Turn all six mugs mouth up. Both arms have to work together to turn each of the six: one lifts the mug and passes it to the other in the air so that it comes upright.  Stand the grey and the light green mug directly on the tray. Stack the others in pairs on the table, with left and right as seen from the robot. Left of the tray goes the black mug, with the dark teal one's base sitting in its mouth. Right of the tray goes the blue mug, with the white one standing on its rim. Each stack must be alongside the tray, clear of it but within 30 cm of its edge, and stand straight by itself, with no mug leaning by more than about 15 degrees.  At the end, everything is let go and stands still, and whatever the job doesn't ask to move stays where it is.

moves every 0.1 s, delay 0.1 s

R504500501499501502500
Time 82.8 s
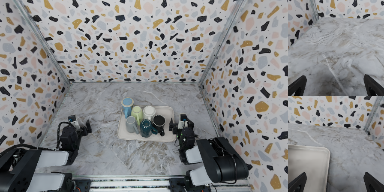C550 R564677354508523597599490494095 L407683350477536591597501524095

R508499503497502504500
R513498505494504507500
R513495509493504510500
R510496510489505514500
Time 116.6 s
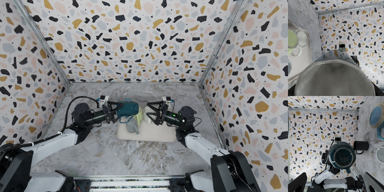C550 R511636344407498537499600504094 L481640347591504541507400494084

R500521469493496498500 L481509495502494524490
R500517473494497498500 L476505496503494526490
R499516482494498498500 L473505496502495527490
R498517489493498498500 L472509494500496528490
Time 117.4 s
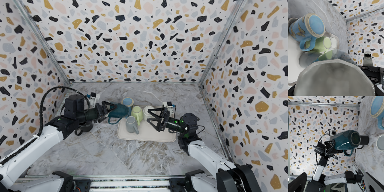C550 R512637335406497534499600505094 L467644347575543550551414497084

R499515496493499498500 L460508485496501528490
R500509497496499499500 L458509484495502528490
R500504499 L455511484493502528490
L454511485492502528490
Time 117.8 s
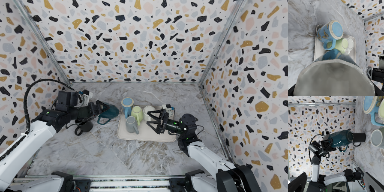C550 R512641334406501533500600499094 L452645347557564551574433501084

L453513485491503528490
L453515484490503528490
L467513484491503521490
L467511484491504521490
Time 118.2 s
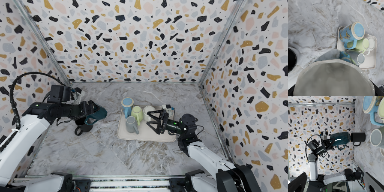C550 R512642334406501533500600499094 L439646346540577549587452505084

L465510485491504521490
L470507488493503517490
L470507488493503517490
L474507487492504516490
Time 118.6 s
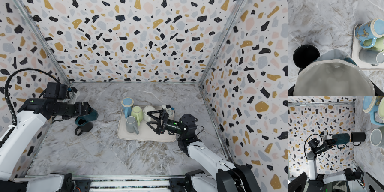C550 R512642334406501533500600499094 L427647345522586545596472507084

L474506488491503515490
L479506489492503512490
L483506488492503511490
L486506487492504510490
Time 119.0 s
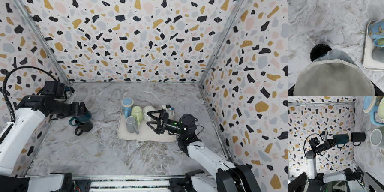C550 R512642334406501533500600499094 L420648345511590542599485507084

L487505488492504509490
L488505489492504508490
L489505489492503507490
L489505488492503507490
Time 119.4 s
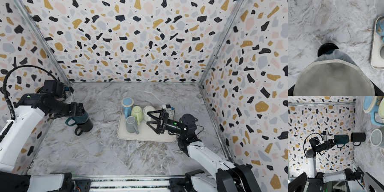C550 R512641334406501533500600499094 L416648345506592539600492504084

L490505488492503507490
L492504488492503505490
L495504488493502504490
L497504488493502502490
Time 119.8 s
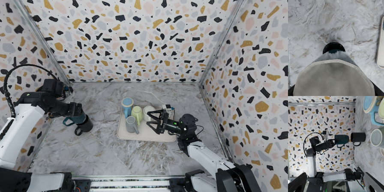C550 R512641334406501533500600499094 L414649345501593537600497503084

L499504488494501502490
L500504488494501501490
L500504489494501501490
L500504489494501501490
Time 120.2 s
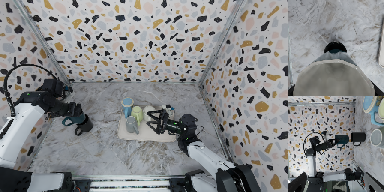C550 R512641334406501533500600499094 L413649344501593536600498503084

L500503490495501501490
L501502493497501501490
L501501496
L501500498
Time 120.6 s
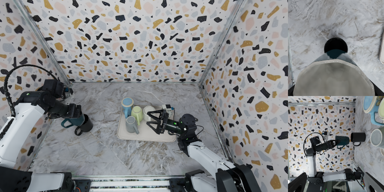C550 R512641334406501533500600499094 L413650342500595532600499502084

hold
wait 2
L500500512
L500501525502500499490
L500504528
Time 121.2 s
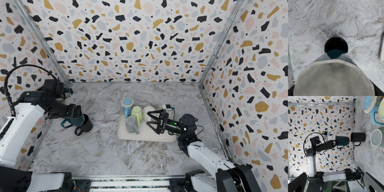C550 R512641334406501533500600499094 L413649343500595532600499502084

L500507526
L500506518503500500490
L500504513504500500490
L500507510503500500490
